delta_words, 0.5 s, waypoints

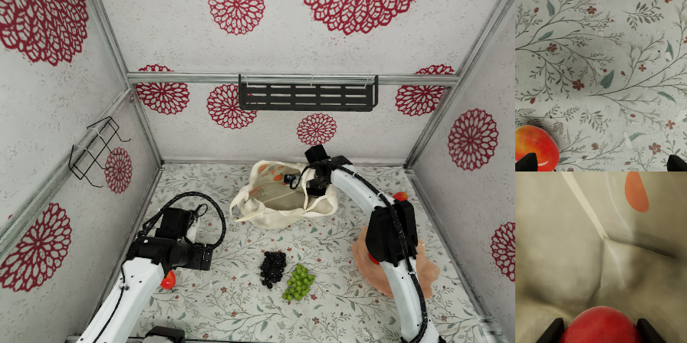R 196 739 633, -7 90 44, 13 -43 89, 53. L -197 686 337, 6 91 42, 99 0 -14, 93. Camera 818, -1 71 70, 100 1 0

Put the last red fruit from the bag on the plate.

R left 5 up 7 away 1 tipaway 1 close 40 L right 0 tipaway 0 open 1
